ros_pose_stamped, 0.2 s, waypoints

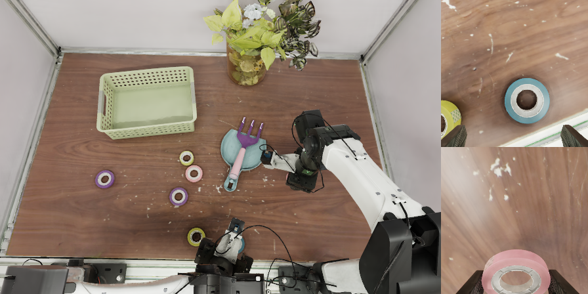R 270 -264 57, -5 -2 -100, 94 -33 -4, 53. L 75 -64 58, 44 -18 -88, -35 -94 2, 84. Camera 67 -39 777, 38 0 -93, 2 -100 1
right_pose: {position: {x: 0.2700, y: -0.2637, z: 0.0565}, orientation: {x: -0.814, y: -0.581, z: 0.024, w: 0.006}}
right_gripper: {position: 0.0528}
left_pose: {position: {x: 0.0747, y: -0.0637, z: 0.0577}, orientation: {x: 0.954, y: -0.173, z: 0.240, w: 0.052}}
left_gripper: {position: 0.0835}

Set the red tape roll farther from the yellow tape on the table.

right_pose: {position: {x: 0.2748, y: -0.2735, z: 0.0628}, orientation: {x: -0.812, y: -0.584, z: 0.007, w: -0.005}}
right_gripper: {position: 0.0114}
left_pose: {position: {x: 0.0745, y: -0.0702, z: 0.0595}, orientation: {x: 0.952, y: -0.170, z: 0.251, w: 0.038}}
left_gripper: {position: 0.0841}
